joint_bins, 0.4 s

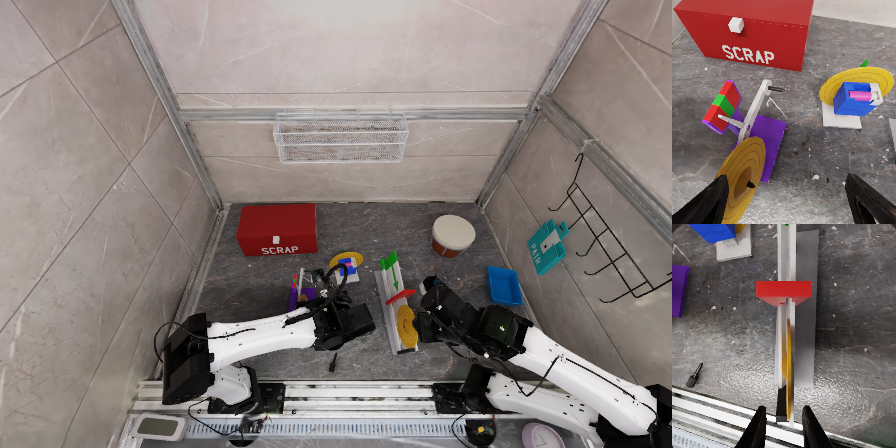R joints 53 50 49 -62 10 44, 147 -160 174, 41 25 -88, 15 -97 -21, 27. L joints -69 83 61 -59 -52 -80, 216 106 173, 76 20 -62, 26 -97 0, 87. Camera -116 60 901, 64 0 -77, 0 -100 0

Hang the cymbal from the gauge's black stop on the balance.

134 127 126 128 130 130 75 128 128 128 128 128 128 236
